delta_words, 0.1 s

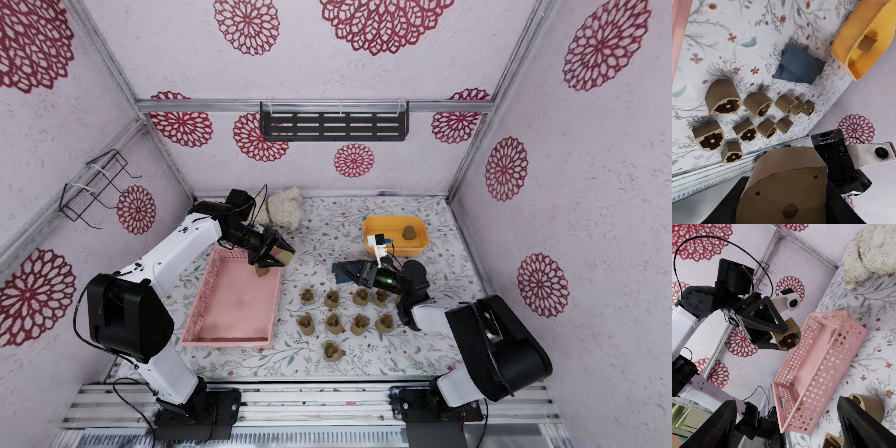R 21 603 351, -95 -4 32, 13 87 48, 72. L -144 607 386, 72 69 -2, 60 -61 52, 43. Camera 799, 0 77 64, 100 0 0

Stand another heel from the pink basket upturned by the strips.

R left 2 up 4 away 3 tipaway 0 open 1 L right 45 up 15 near 8 tipnear 10 ccw 6 tipright 12 close 13
